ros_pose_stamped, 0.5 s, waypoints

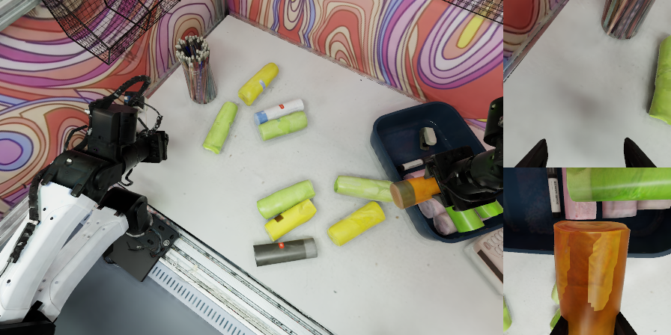R 387 -210 181, 18 5 -98, -65 -74 -15, 34. L 179 378 114, 60 33 -73, 49 -87 1, 60. Camera 42 -5 699, 32 22 -92, 55 -84 -1
right_pose: {position: {x: 0.3873, y: -0.2097, z: 0.1815}, orientation: {x: -0.931, y: 0.353, z: -0.073, w: 0.055}}
right_gripper: {position: 0.0339}
left_pose: {position: {x: 0.1789, y: 0.3775, z: 0.1145}, orientation: {x: -0.900, y: -0.238, z: -0.354, w: 0.088}}
left_gripper: {position: 0.0597}

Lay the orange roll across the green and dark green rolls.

right_pose: {position: {x: 0.4718, y: -0.3115, z: 0.1462}, orientation: {x: -0.936, y: 0.335, z: -0.079, w: 0.075}}
right_gripper: {position: 0.0000}
left_pose: {position: {x: 0.1789, y: 0.3774, z: 0.1144}, orientation: {x: -0.900, y: -0.238, z: -0.354, w: 0.088}}
left_gripper: {position: 0.0606}
